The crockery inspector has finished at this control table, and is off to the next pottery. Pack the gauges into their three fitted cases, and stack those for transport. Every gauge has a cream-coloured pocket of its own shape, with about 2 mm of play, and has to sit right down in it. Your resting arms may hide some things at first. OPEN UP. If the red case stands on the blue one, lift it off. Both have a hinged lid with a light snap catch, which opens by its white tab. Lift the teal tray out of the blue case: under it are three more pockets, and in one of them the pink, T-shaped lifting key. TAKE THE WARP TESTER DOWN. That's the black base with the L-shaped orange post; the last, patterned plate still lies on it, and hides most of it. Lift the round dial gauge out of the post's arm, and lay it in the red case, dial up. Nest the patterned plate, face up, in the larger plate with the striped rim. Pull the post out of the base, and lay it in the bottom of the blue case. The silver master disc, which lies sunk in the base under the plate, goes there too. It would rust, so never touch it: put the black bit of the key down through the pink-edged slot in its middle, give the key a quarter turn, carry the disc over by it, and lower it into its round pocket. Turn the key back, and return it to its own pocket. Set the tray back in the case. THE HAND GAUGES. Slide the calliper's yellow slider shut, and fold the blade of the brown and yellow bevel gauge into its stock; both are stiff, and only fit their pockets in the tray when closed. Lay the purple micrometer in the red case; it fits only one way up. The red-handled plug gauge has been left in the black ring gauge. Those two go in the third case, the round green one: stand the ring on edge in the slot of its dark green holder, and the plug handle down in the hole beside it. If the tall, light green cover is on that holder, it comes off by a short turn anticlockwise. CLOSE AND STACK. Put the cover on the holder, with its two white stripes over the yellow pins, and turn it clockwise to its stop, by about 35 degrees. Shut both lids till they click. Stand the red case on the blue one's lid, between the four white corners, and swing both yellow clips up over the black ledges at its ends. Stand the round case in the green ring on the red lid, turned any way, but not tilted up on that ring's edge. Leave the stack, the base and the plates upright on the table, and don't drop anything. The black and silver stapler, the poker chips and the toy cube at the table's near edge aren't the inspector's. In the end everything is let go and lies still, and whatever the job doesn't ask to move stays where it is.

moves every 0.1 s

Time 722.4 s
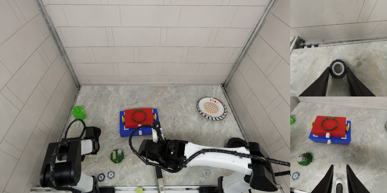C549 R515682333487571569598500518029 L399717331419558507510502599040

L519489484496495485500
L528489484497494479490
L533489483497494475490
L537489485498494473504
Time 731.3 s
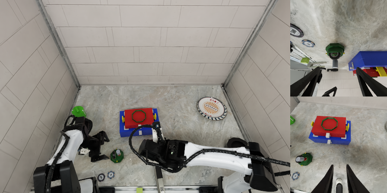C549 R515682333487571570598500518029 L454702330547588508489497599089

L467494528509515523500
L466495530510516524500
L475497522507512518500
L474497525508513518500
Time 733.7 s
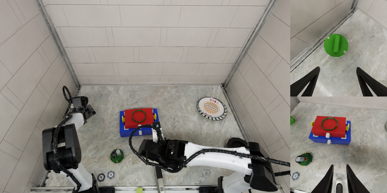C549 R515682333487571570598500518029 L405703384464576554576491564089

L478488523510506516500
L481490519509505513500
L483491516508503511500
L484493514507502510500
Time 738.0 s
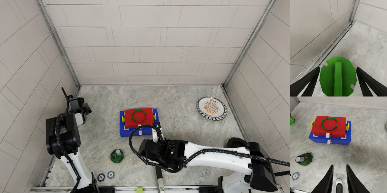C549 R515682333487571570598500518029 L393709397456564563582500558089

hold
hold
R489501501502492503500 L500500500499500500477
R478502501504484506500 L501500500499500500477
R471506500506477508540 L500500500499500500487
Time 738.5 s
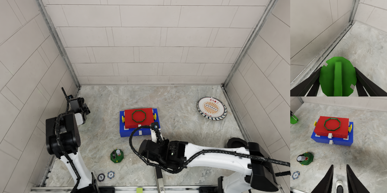C549 R513684333482569570597500525038 L393709397456564563582500558072

R468506498506473510540 L501500500499500500495
R465505497506470512540 L501495498498500499495
R462504496506469513522 L502489496497500499495
R461504495506468513513 L502482496497500499505
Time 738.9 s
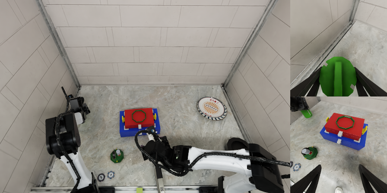C549 R507690333462565566588503548089 L393709397456565562582500558072

R460503494506467514500 L502475496
R461502492507466514500 L512466491500508500500
R462503491507466514500 L523458486502516500500
R467499491506473512500 L521461489504516501500
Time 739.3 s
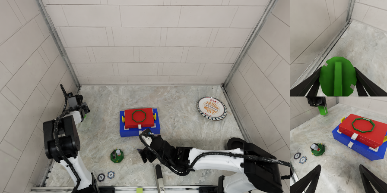C549 R501695333442560555572506569090 L396702395461567563585501552072

R470501490505475511500 L526470481503517501500
R472502490505476510500 L531483475501519500500
R475505491505476510500 L535489469499519499500
R476508490505475509500 L537485468500520499500
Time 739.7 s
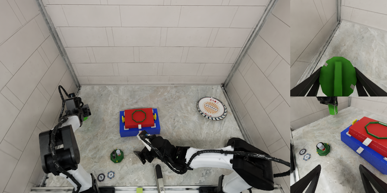C549 R495698333430555546558507581090 L403697388472567569593500537072

R476507489505474509500 L537481469502521500500
R476504488505475510500 L536484469501520500500
R477504487505474510500 L537488468500520499500
R478506486505474510500 L539491467499521499500
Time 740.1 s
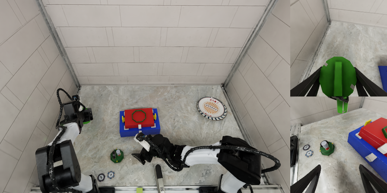C549 R491703332421552533542506591090 L413691380484565574598501520072

R480506486505474510500 L538494466499520498500
R480506486505474510500 L540496465499520498500
R479504486505473511500 L541496464499521498500
R478501487505474511500 L540498465499520498500
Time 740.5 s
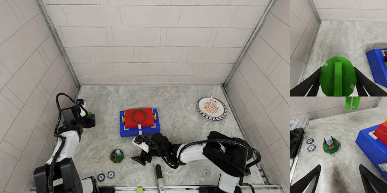C549 R488710331415550518524506597090 L422688371497566575600501503072

R476499488505473512500 L542498464499521498500
R475497488506472513500 L543499463498522497500
R478497488505473512500 L541500464498521497500
R479503490505474511500 L542501463498522497500
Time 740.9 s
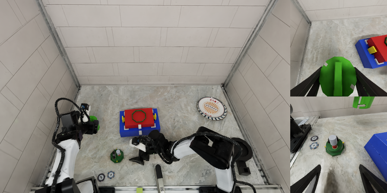C549 R483714331411545502505505600090 L430685362510565575599501487072

R478507492504475510500 L544503461497522497500
R479509494504477509500 L543504462497521497500
R486504492502482508500 L545504461497522496500
R493497489501486507500 L545505460497522496500
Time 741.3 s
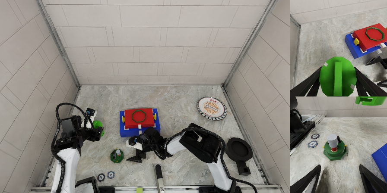C549 R477719332410542490490502600090 L440683352522566572595501470072

R497494488501489506500 L542506462497521496500
R497494490500491505500 L543506460497521496500
R498495492500493504500 L543506460497522496500
R498495493500494504500 L540507462497520496500
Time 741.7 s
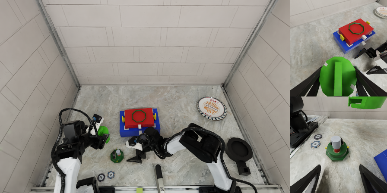C549 R477718331409540487486501599090 L450681343534565568588502453072

R499497493500495503500 L537508465497519496500
R499498495500496503500 L533510469497516496500
R499498497500497502500 L529510473497515496500
L524510477497512496500
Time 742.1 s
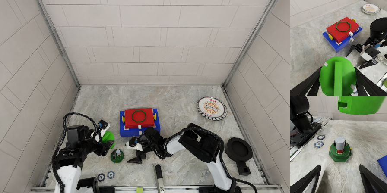C549 R477717329409538483482501598090 L457681336543565563582503442072

R499498500 L521510481498511497500
L519511483498510497500
L518511484498509497500
L516510486499508497500
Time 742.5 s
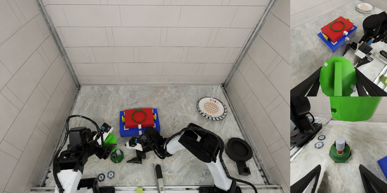C549 R477717329409537482481501598090 L460682333546565560578503437072

L516510486499509496500
L515510487499508496500
L514509488499508497500
L513506489499507497500
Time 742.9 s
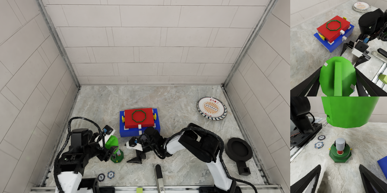C549 R477717329409537482481501598090 L462683332549565559575503434072

L511505491499506497500
L509505492499504496500
L509505492499504496500
L509505492499504496500
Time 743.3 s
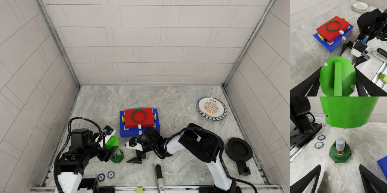C549 R477717329409537482481501598090 L463683331550564558574504433072

L509506492498504496500
L508505494498504497500
L505502496499502498500
L503501498
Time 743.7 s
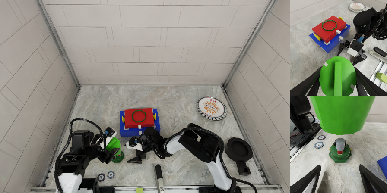C549 R477717329409537482481501598090 L465684330553564556572501431072

hold
hold
hold
hold
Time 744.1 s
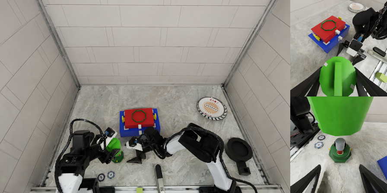C549 R477717329409538483482501598090 L465685330553564556572501430072

L499505502501501500500
L500511503502502500500
L499516504
L499517505503502500500
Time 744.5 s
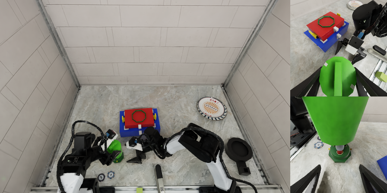C549 R477717329409538483482501598090 L466690329555565553571498429072

L498515506504502501500
L498515507505502501500
L498514507505503501500
L498513507505502501500
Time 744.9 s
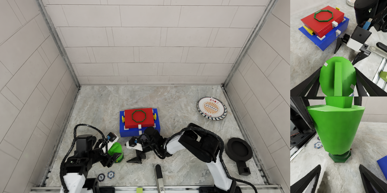C549 R477717329409538483482501598090 L466696329556565552570497428072

L498508508505502501500
L499506507504502501500
L498505506503501501500
L498506504
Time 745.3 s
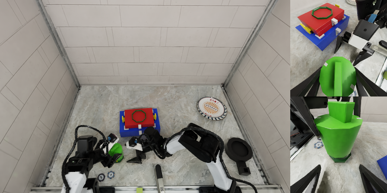C549 R477717329409538483482501598090 L466699329557564552569498427072

L497507503502501500500
L497507503
L498505503501501501500
L499503503
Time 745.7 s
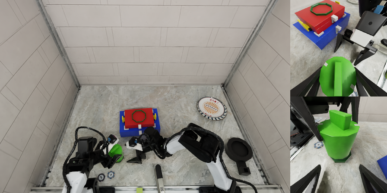C549 R477717329409538483482501598090 L466702329557564551569497427072

L499500503
L498500503
L498500502
L498500502
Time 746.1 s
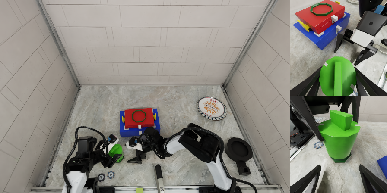C549 R477717329409538483482501598090 L466702329557564551568497427072

L498500502
hold
hold
hold
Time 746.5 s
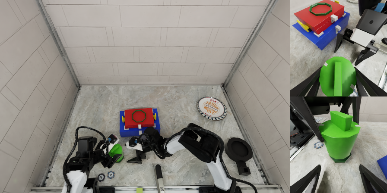C549 R477717329409538483482501598090 L466702329557565551568498426072

hold
hold
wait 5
L501500501501499499500
L501500502
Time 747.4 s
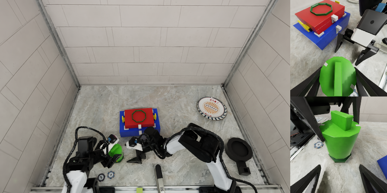C549 R477717329409538483482501598090 L465702330557564551568499427072

L501501502
L501504500
L501507499
L501509498
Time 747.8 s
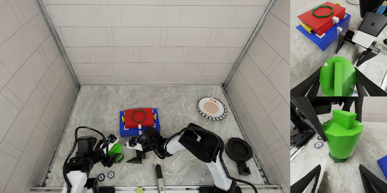C549 R477717329409538483482501598090 L465701331557563553568500427072

L501511498
L501512498
L501514498
L501513498
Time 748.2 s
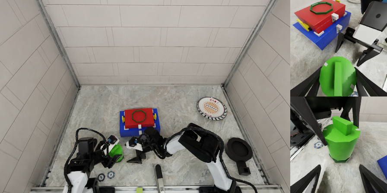C549 R477717329409538483482501598090 L465704330557563553568500427072

L501509499
L500506499
L500505499
L500505498
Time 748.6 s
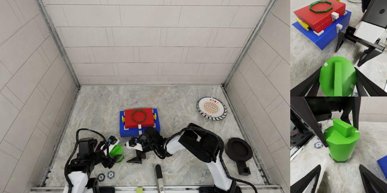C549 R477717329409538483482501598090 L465705330557563553568500427072

L501505498
L501505498
L501505498
L500503499
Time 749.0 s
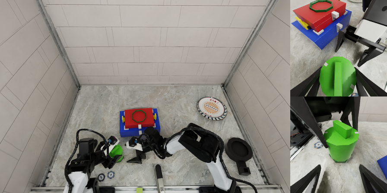C549 R477717329409538483482501598090 L465706330557563553569500427072

L500502499
L500503499
L500503498
L500502498
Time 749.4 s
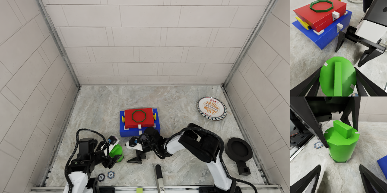C549 R477717329409538483482501598090 L465706330557563553569499428072

L500502498
L500503498
L500502498
L500502498
L499502498
L499502498
L499502498
L499502498
L500502498
L500502498
L499502498
L500502498
L500502498
R493503500500501500500 L500502499
R486505499500502500500 L500502499
R486505500 L500502499
R485511497 L500502499
R487516496498502498500 L499502499
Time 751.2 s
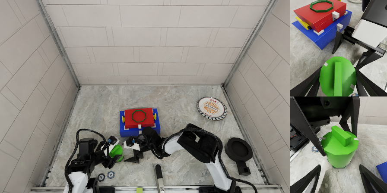C549 R473716330408537484483499598090 L465706330557563553569499427072

R487517497498502498500 L500502499
R490513498498502499500 L500502499
R491511498 L499502499
R491510498 L499502499
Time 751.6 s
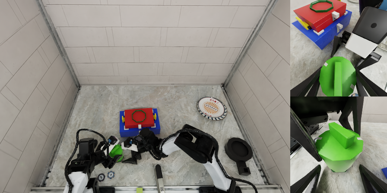C549 R470718329409538485483500599090 L465706330557563553569499427072

R490511497 L500502499
R489511496 L500502499
R490511495 L499502499
R492509497 L499502499
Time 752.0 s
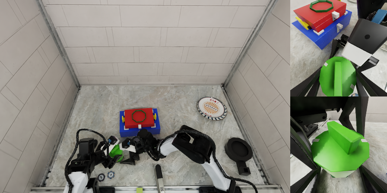C549 R468720329409538485483500599090 L465706330557563553569499427072

R495508498 L500502499
R496507499 L500502499
R497507499 L499502499
R497507499 L499502499
R497507499 L500502499
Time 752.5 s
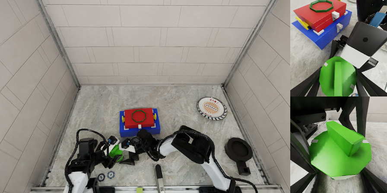C549 R467720329409538485484500599090 L465706330557563553569499427072

R498506498 L500502499
R498503498 L499502499
L499502499
L499502499
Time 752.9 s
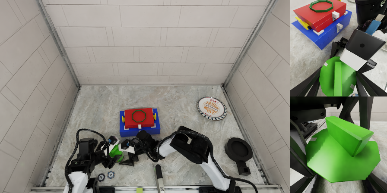C549 R466721328409538485484501599090 L465706331557563553569499427072

L499502499
L499502499
R501501500500500500480 L499501499
R500501500500500500480 L499502499
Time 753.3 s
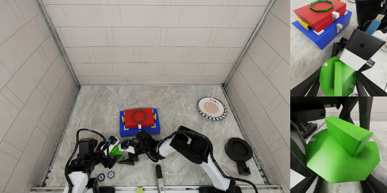C549 R466721328409538485485501599077 L465706330557563553569499427072

R501501500500500500489 L499501499
L499501499
L499502499
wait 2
L499501499
L499501499
hold
L502500497501508501500
L504499495503517501500
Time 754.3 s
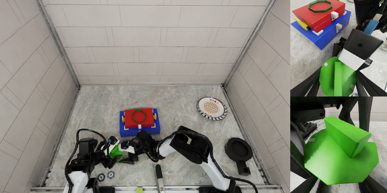C549 R466721328408538486485501599072 L466706330558563552567500425072

L505499493503524501500
L505499490504529501500
L505499488503532501500
L504499488504532501500
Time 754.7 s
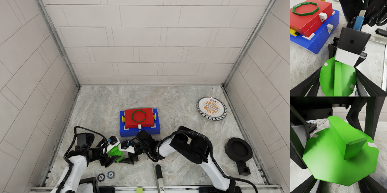C549 R466721328408538486485501599072 L466706330569563536546500411072

L503499488503532501500
L502499486503532501500
L501499490501530501500
L500500493500528502500
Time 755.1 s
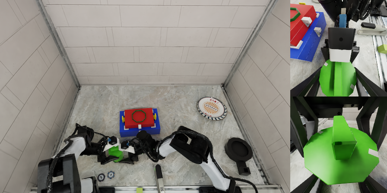C549 R466721328408537486485501599072 L466706330577562514519499402072

L499501495499523502500
L499502494500516503500
L499503494501511503500
L500503494502508504500
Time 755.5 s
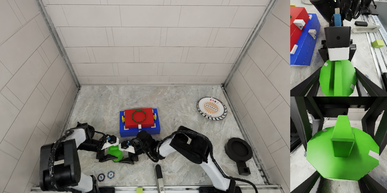C549 R466721328408537486485501599072 L466706330579561505508497400072

L500503494501507504500
L500503494501506504500
L500502495501506503500
L500502495500506503500
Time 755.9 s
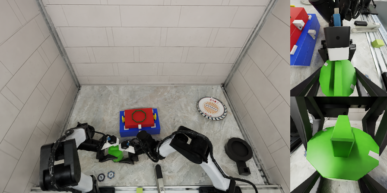C549 R466721328408537486485501599072 L466706330579561504507498400072

L499502495500506503500
R500501499500499499516 L499500498500502501500
R500501499500499499516 L499498502500498499500
R511496502500499500510 L499499502
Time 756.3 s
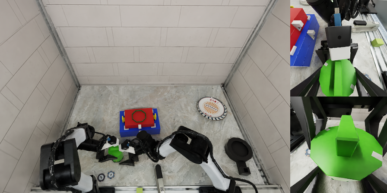C549 R467721328408537484483499598088 L466706329579561504506499400072

R522491505 L499499501499499500500
R535487506
R542482509499501499500
R530481509
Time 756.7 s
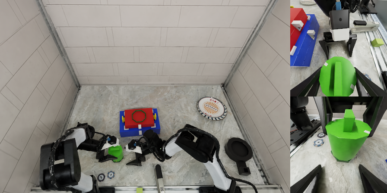C549 R478721328410539483482501598088 L466706329579561504506499400072

R525472505499501500500
R525465500
R521466497
R523464497499501501500 L500493498498499500500
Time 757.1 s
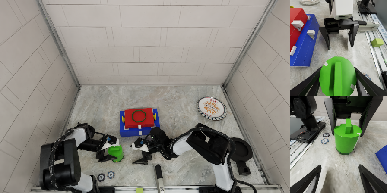C549 R485714327410539482481501598088 L466706329579561504506499400072

R527468498 L500486496497499500500
R535469495497501498500 L501479494495499499500
R526473497 L501479496497499499500
R535468496 L506466506
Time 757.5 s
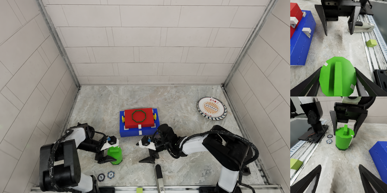C549 R494705326410539482481502598088 L466704326577564498505491401072

R547467492497499498500 L510454516502498497500
R554468492496499498500 L512447524504497496500
R549469495496498499500 L515447523504498495500
R545478492495497498500 L515451518502498494500
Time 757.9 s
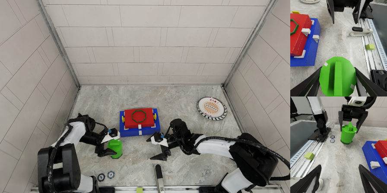C549 R509694326409538483482500598088 L467694332575566499506491401072

R534491490493497497500 L514460513502498494500
R534487497494498498500 L516454519503498494500
R534481505495499499500 L520448525504499494500
R526469523499502501500 L524440535506500494500
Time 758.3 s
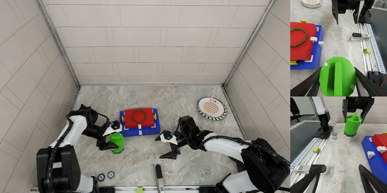C549 R518692326410540481481504598088 L469686335575566498507490401072

R513457537503503503500 L525440539506500493500
R503465525503501503500 L526448538505499493500
R501481510 L527454536504499493500
R502498497495500499500 L524460530504499492500
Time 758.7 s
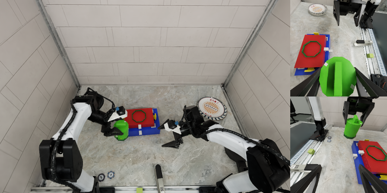C549 R521682336408537486484496599088 L476674348574567499506492400072

R502500497494501498500 L525464533505500492500
R501499499495501499500 L526466536506500492500
R501499499495501499500 L526467535507501492500
R501498500496501500500 L528471537509501492500
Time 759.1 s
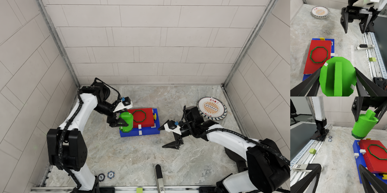C549 R522682336409538485484499599088 L481670358574567497506490401072

R500497501 L528474540510501492500
R500497501 L527476538510501492500
R500497501 L527479538511502492500
R499497501 L524481535512502492500
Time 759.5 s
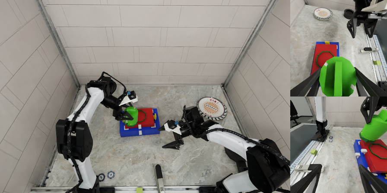C549 R522682335409538485484502599088 L487671367574567496505489401072

R499497501 L523480532512502492500
R499498502 L520479528512502492500
R500498502 L518479524512502493500
L517478521512502493500
